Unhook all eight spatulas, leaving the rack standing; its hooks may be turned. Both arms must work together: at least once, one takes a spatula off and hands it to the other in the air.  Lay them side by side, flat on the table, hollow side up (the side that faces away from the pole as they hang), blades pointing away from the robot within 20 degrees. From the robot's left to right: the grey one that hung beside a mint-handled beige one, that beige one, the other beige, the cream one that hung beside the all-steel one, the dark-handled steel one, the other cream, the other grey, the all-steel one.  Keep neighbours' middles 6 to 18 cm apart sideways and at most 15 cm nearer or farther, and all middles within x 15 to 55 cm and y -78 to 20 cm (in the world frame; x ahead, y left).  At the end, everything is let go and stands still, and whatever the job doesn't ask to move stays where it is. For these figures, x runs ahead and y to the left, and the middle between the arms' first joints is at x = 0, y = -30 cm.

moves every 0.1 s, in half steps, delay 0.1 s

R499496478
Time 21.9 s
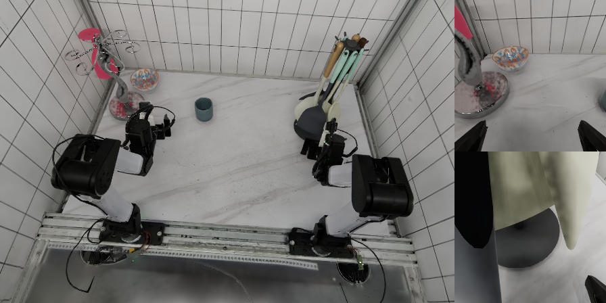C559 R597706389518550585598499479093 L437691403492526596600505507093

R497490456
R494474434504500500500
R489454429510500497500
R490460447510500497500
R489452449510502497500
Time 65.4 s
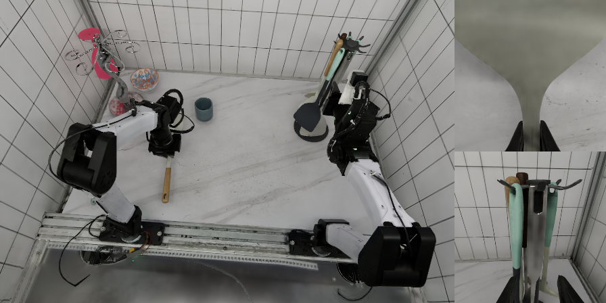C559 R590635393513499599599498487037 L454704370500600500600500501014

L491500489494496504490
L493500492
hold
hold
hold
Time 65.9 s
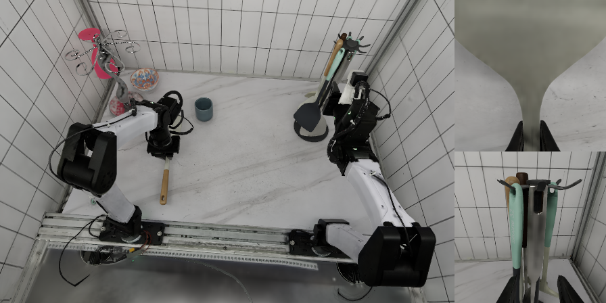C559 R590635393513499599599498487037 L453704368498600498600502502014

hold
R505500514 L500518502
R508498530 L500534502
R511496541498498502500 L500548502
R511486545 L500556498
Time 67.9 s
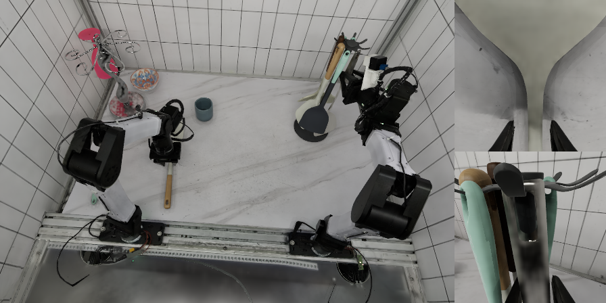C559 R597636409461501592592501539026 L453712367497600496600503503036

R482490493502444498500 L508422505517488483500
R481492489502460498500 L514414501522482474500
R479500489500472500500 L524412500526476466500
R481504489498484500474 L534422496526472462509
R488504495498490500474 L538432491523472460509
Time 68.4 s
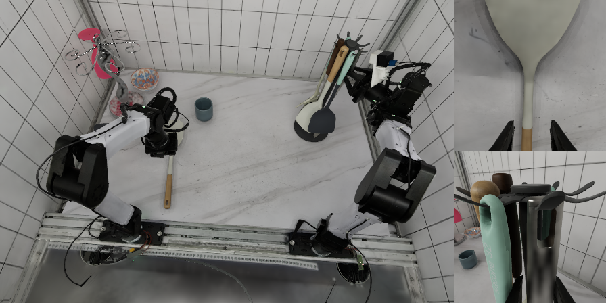C559 R596634409442500582582500558022 L454697369509599513599489512040

R490502497498502500479 L532458494514478469505
R492500499498514500479 L526476498509488479500
R494500498500522500479 L520490503503494488500
R498500498500530500490 L514494501501498492500
R506500502507524485490 L512494501503500492500
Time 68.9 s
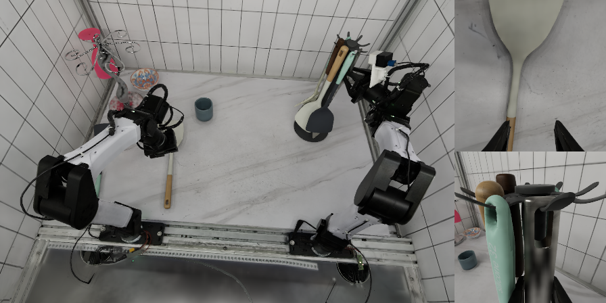C559 R596634408447500585585500553022 L456693368517597519595479521044

R516498507514516471490 L512494501503500492500
R524496506516510463490 L510494501504502494500
R524492504513508459490 L506492502
R522490495504506466490 L504492502
R519488485496504474490 L502494500
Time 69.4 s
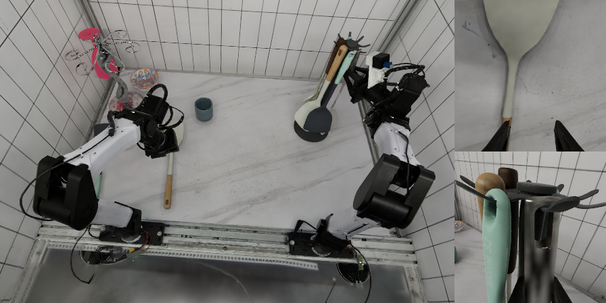C559 R598634409453503588587484547022 L457692368520596520595476521044

R518484475493504480490
R514480467493504484490
R508480467495504488490
R506480468499502492490
R504480470502500494490
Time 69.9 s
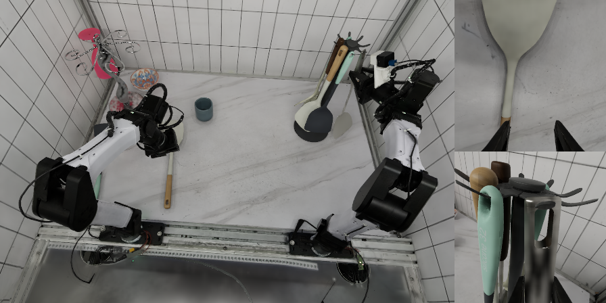C559 R602633406455511589587481546022 L457692368521596521595475521044

R504480472504500494490
R506480472502500494490
R506482472502500494490
R506484470
R500482474504500494490
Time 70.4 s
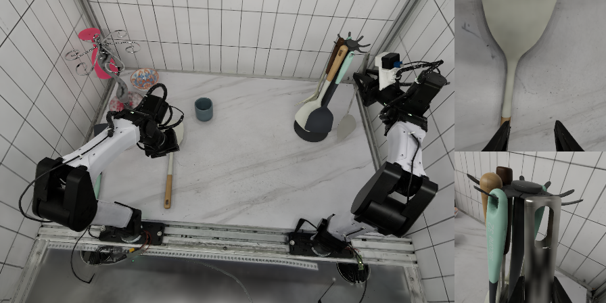C559 R605633403456512589587482545022 L457692368521596521595475521044

R491476479506498494490
R487474483508496493490
R487476485508496493490
R489478487508496493490
R491478487508498493490
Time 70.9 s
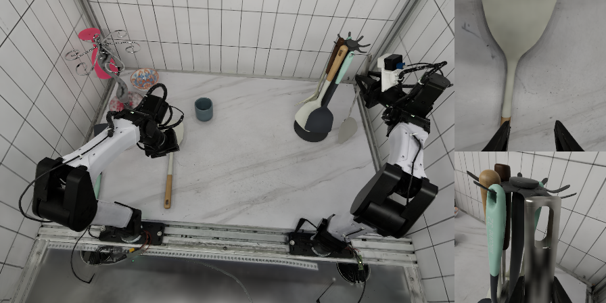C559 R604632402456512589587482546022 L457692368521596521595475521044

R491480489508498493490
R495486492506498494490
R498496496
hold
R502504502
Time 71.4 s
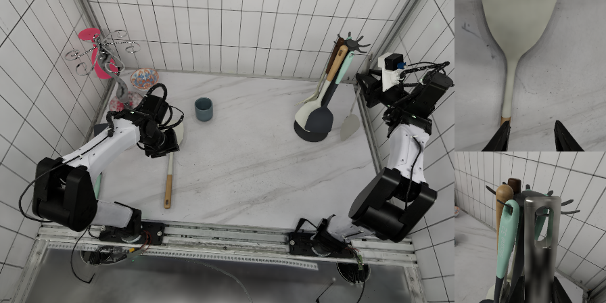C559 R603629400455510589586477546022 L457692368521596521595475521044

R502504502
R502504502
R502504502
R502504502
R500504502
hold
R500504502
hold
R512502477499504512490 L508490501506494494500
R523502454497506520490 L518478501511488485500
R527502430498510534490 L526470502517482479500
R519492421501510540490 L532468504520478475500
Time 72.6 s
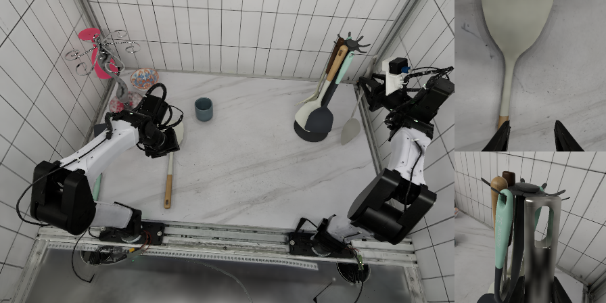C559 R608632395459510591590485542022 L458689367523594526593471522044

R501482428503510546490 L534470506520478473500
R492478438503512548490 L537472510518476471500
R483482455503516550490 L537472512520476471500
R482486465503520550490 L539472513520474471500
R479490481501524552490 L539472515522474470500
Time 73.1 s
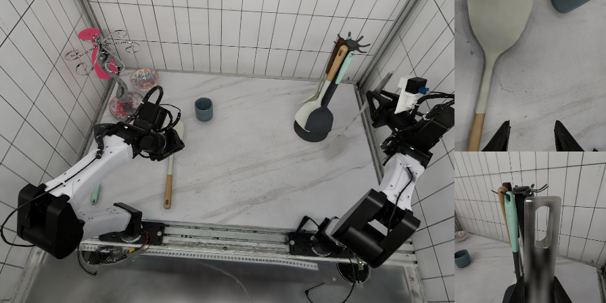C559 R608632382466500594594510534022 L465684366534585540585454527044

R480490493501530552490 L537470520522472470500
R474492506499532552490 L536468524524472470500
R477496510499538552490 L536466526524472470500
R479502517498542554490 L536466528524470470500
R481510521496546556490 L534464528526470468500
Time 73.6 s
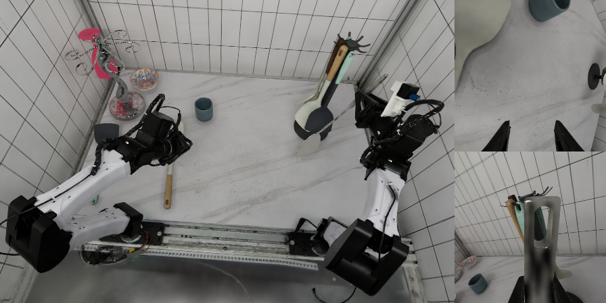C559 R597631382478492597591534523022 L472680365540574553573439530044

R482520525494546559490 L534462530526470468500
R482526525492548559490 L532460532526468468500
R481530521492548559490 L534458534528468468500
R477528518494548559490 L534458534528468466500
R477530516494546559490 L532460534528468466500
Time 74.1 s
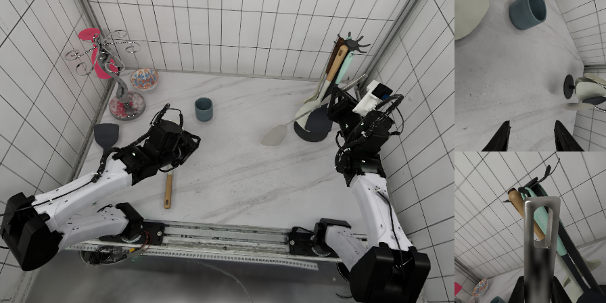C559 R583636386495495600580559507022 L479677366543561567559425530044

R475534516494544559490 L532458536528468466500
R473536514496542558490 L532458536528468466500
R469530512500538558490 L534460536528468466500
R464520508504536558490 L532458534528468466500
R462510509508532558490 L532456534528468464500
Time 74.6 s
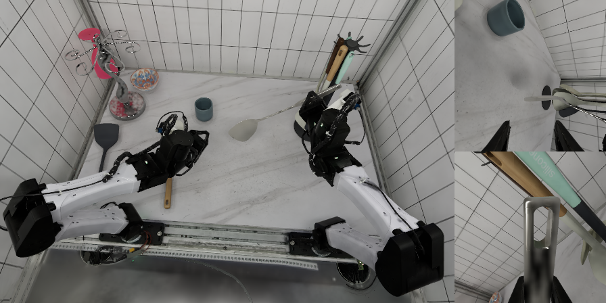C559 R569648389510507599563577488022 L487673369541544580543414525044

R458498507512530557490 L530456532528468464500
R454490507516528559490 L530456532528468462500
R450488507518524561490 L530458530528470462500
R448492507518522561490 L528458530528470462500
R446496508516520561490 L528456528528470462500
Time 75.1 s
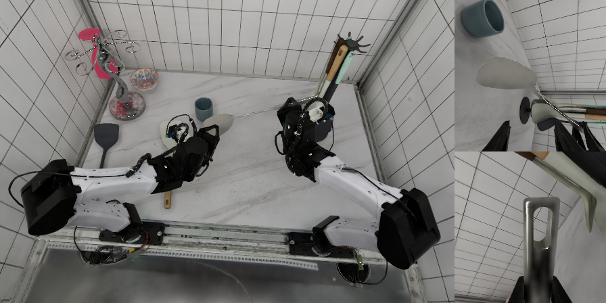C559 R555657390516514598542588481022 L495669373535527590527405518044

R442498508516518559490 L528452528528470462500
R444496508516516557490 L528450526528472462500
R452496505516516553490 L526444524526476462500
R462492507515516549490 L521442521524478464500
R478482505515514539490 L511450515518484473500
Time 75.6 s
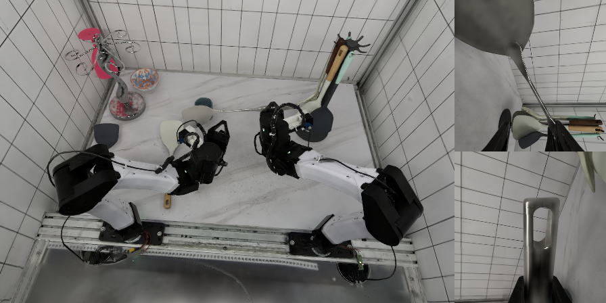C559 R543663391516518597522595479022 L501667376526511596511401508044

R482480505514512535490 L505462510513490481500
R484480503514512533490 L501474508509494487500
R478482503512510531490 L502482506505496492500
R478484503512510529490 L502488506504496494500
R482482503512510527490 L504490506
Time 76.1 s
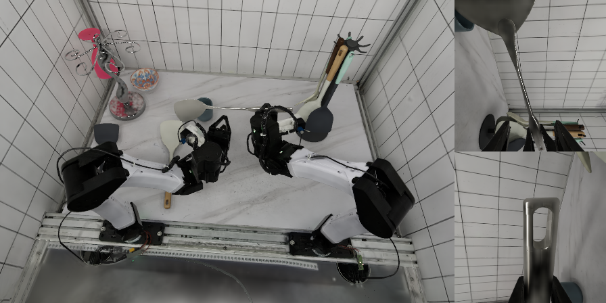C559 R538665391516519597512597479022 L501663377522505597504400504044

R486484503512510525490 L504492504
R486486503512508523490 L502496502
R486486503512508523490
R488480505511508521490
R492476505511508521490
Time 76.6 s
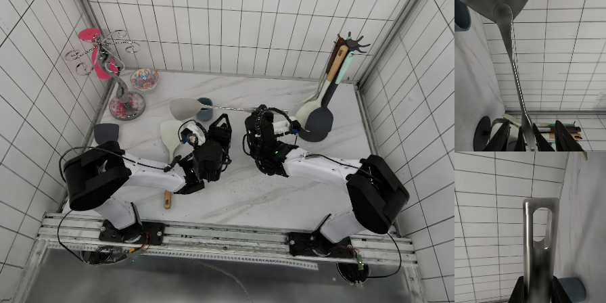C559 R536667391515520597508597479022 L502662377521503598502400503044

R496472504511510519490
R498474502511508517490
R500476502511508515490
R500480502509508515490
R498480502509508513490
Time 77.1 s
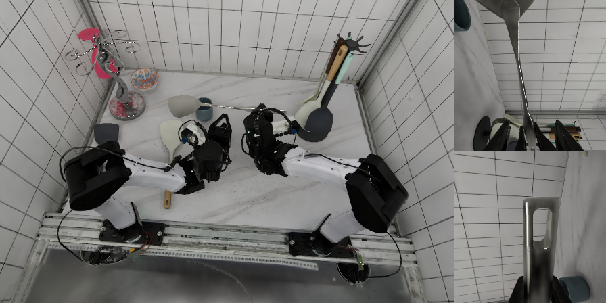C559 R535666391516518597504598481022 L502662377521503598502400503044

R498484502507506512490
R500490502504504506490
hold
hold
hold
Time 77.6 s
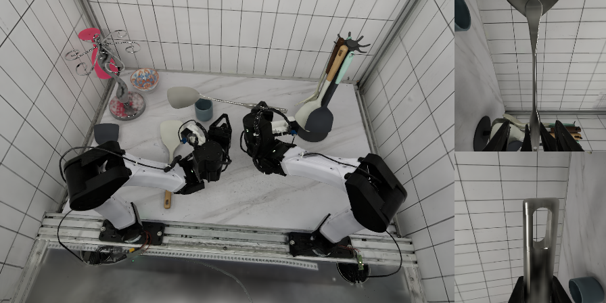C559 R535664392518516597498599484022 L502662377521503598502400503044

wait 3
L513498517
L524496532
L529494550
L528494556
L520496563
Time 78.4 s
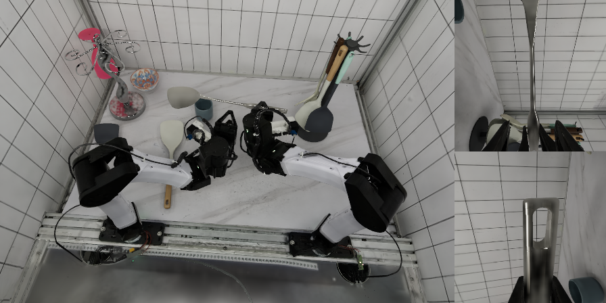C559 R535664392518516597498599484022 L507661383521503598501400503044

L520498563
L516502561
L514504557
L509504544
L506502532
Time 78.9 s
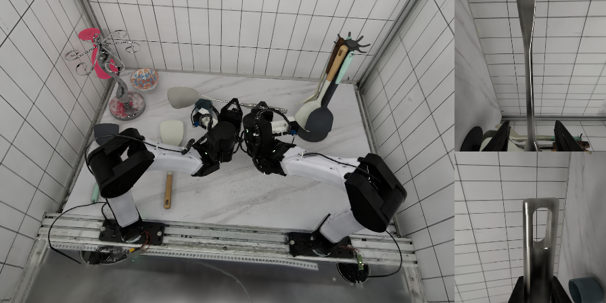C559 R535664392518516597499599484022 L510661394520503598502400503044

L501502518
L499502512
L497502508
L497502508
L495502508500500502460
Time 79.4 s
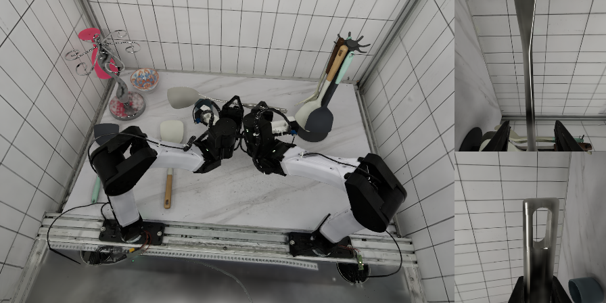C559 R535664392518516597499599484022 L511661395522504598502400503044

L495502510500500502460
L497502508500500502477
L496502506500500502494
R500504498 L496504506500500502494
R500504498 L496504504500500502494
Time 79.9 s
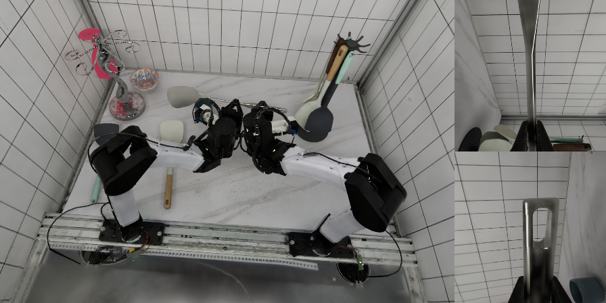C559 R535663392519516597498599484022 L511661396522503597501400503008

R500504498500498500529 L496502504
R500504498500498500529 L496504504
R500504498500498498524 L496502502
R502508496 L502494494
R504510496 L505486490
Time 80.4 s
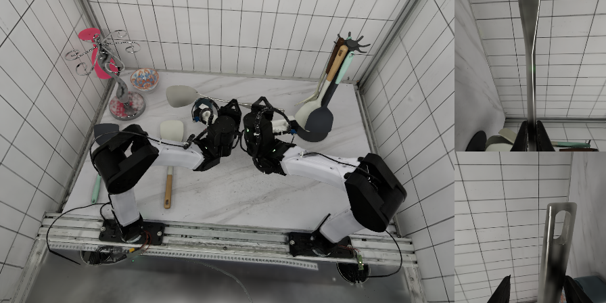C559 R534663392518515597496599486049 L509663398521505598504400505008

R504510496 L503486490
R504504474497500492500 L501486492
R505498450497500490500 L502486494
R520484435497500480500 L501492510500504502494
R541470431496502470500 L500500526495510508494
R564468444495504458500 L504510524487518519494
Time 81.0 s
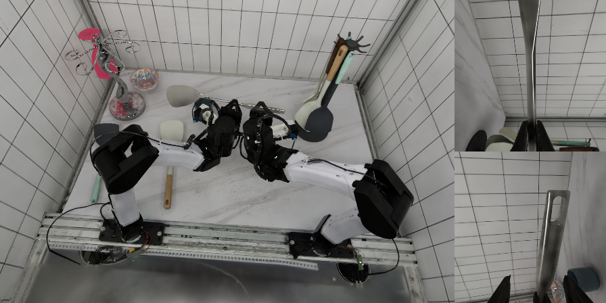C559 R534659384514514598501599486049 L510664397523506597506400505008

R575474453494504446500 L509516517482524527494
R578480467492504438500 L516516499478530534494
R581482477492502434500 L521514483478534534494
R581480487490502435500 L522516470476534536494
R580482493489498433500 L520520467474532538494
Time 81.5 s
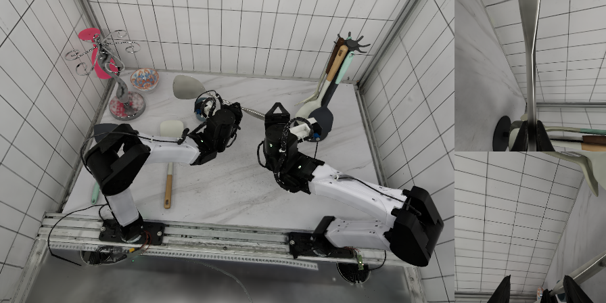C559 R549650377518508598528595487049 L513669397537524590526405515008

R572484497487496433500 L518522463475532540494
R568488499487492433500 L517522459475532540494
R562488504487490433485 L517524453475532540494
R561488506488490435485 L515522449475530540494
R555490508488488435492 L516522445475532540494
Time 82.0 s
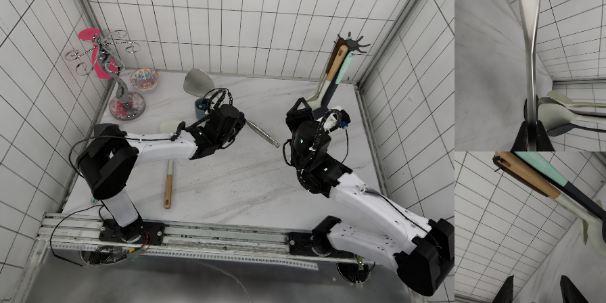C559 R565642377521504598559580485035 L517675391544548576552417522008

R551492511486488437500 L518522441475532540494
R547494515486486437500 L516522443475532540494
R543492517488486439500 L514528445475530540494
R540488521488486439500 L512540447475530542494
R536482524492484440500 L510556447473530546494
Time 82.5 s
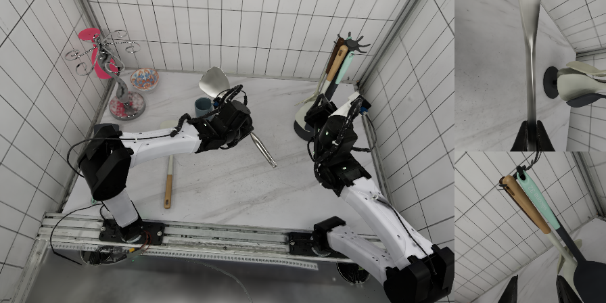C559 R579638380521502598583553481035 L522675381547566559572433518008

R532476528492484442500 L508566447471530548494
R530470532496484444500 L507564449471530548494
R525466538498482444500 L507558451471528548494
R525466542500482444500 L505556454471528548494
R521464549502484444500 L505558456471528548494
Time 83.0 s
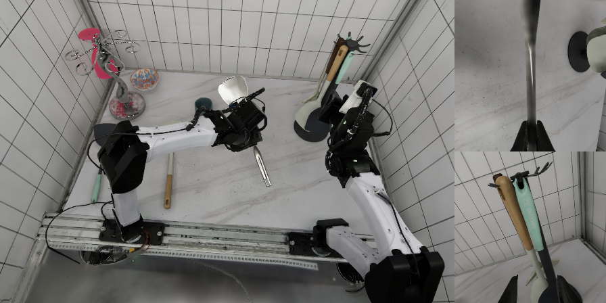C559 R589637386517504598596521482035 L528684373538585538589456510008

R518460553504484444500 L499564456471528548494
R507462538507486459500 L495568456471528548494
R499462520510490475500 L493568456471528550494
R494462506511492487500 L493566460473528548494
R496462504512496493500 L490560465475524544494
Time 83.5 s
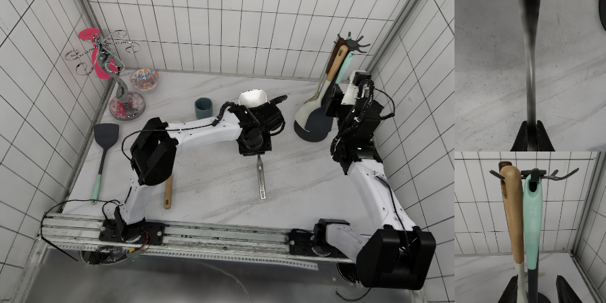C559 R591636392511504599599498489035 L534694368522596519598478496008

R500468502510498497500 L482552469479520540494
R502468502510500499500 L476544476480514537494
R502474502508500499500 L477536480484510533494
R502484502 L477532482486508529494
R502494502 L477532482488506527494
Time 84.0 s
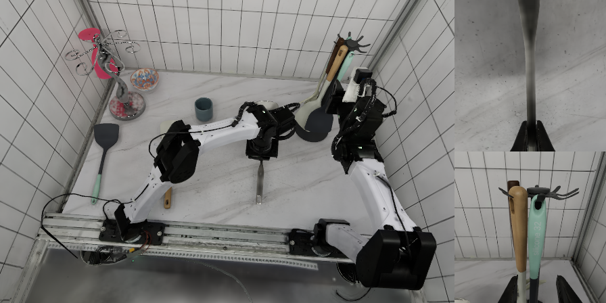C559 R591632393510499599599497490035 L537700366510599508598491485008

L477530482488506527494
R500506502 L479530483488504525494
R500504500 L477530486490504525494
L473524486489500521494
L471518486491498519494
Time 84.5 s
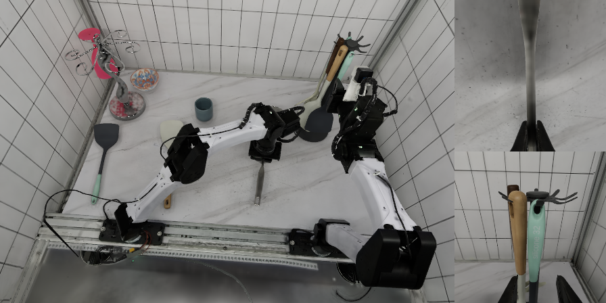C559 R591632393510499599599497490035 L538703365504600504598497479008

L471514488493496516494
L475512490495496514494
L477512491495494514494
L477512491497494514494
L480512493497494512494
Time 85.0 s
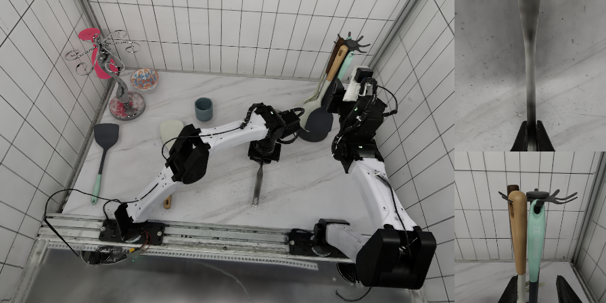C559 R591632393510499599599497490035 L537704364502600502598499478008

L482510495499494510494
L488508499499496508494
L492506501
L496504502
hold
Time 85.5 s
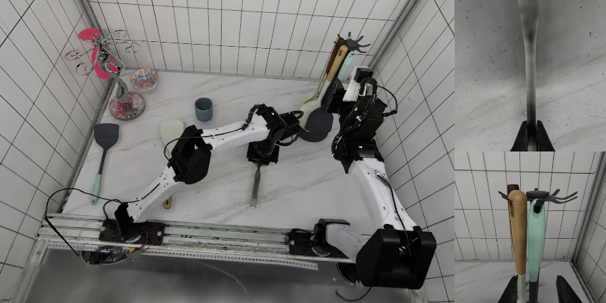C559 R591632393510499599599497490035 L534706363497600500598503480008

L500496502
L502496502
L502496502
L502496502
L502496502
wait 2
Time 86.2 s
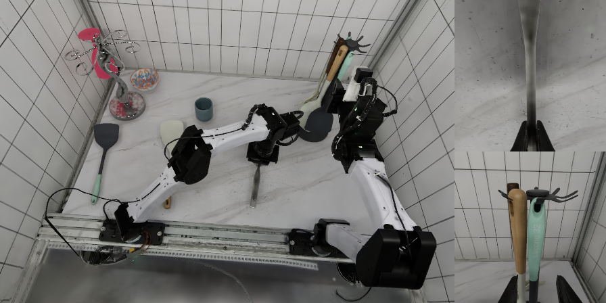C559 R591632393510499599599497490035 L535705364497600501598503480008

hold
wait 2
R508498526500500502500 L504518502
R516496553500498504500 L508536503
R517496567 L510550505
R514496563 L510562505
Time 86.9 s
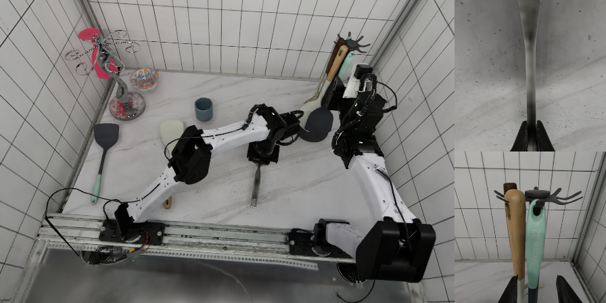C559 R592633399510502599599497490035 L535707364498600501598503480008

R505490542 L508560503
R504482528508500501500 L506550504
R505482518508490501500 L506534504
R505486512506478502500 L502522502
R505490510504466502486 L500516502500500500533
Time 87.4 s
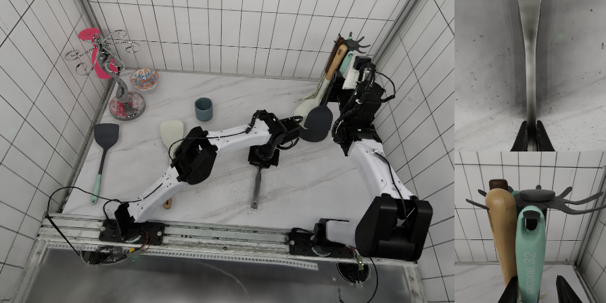C559 R594633404507501600600497493035 L537713365497600501598503480008

R499492508502456502486 L498516500500500500533
R497494508502450502492 L498516498500500500523
R492494507502446502500 L496516494
R486496507502442502500 L496504494
R486496505502440502500 L500490496
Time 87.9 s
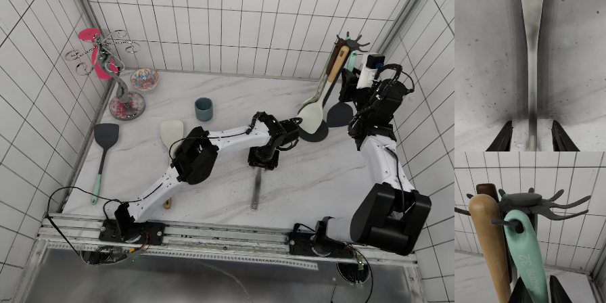C559 R597632406481502598598499519022 L536715365497600502598504480039

R488496503502444502500 L500482498
R490496501502448502500 L500474498
R488494499502462502500 L500462496
R486496497502474502500 L500452498
R488498497502486502478 L491440493503494492500
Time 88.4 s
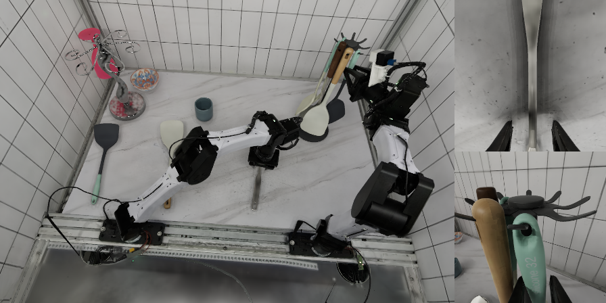C559 R597631407456501590590499544022 L537713365497600502598503480039

R494502500500492502478 L483434489507488485500
R498500494490494499483 L473422486512478475500
R503496490482498493484 L482400495522472462500
R511492479475500490484 L494394504529468452505
R514494471473502486490 L503402510531468450505
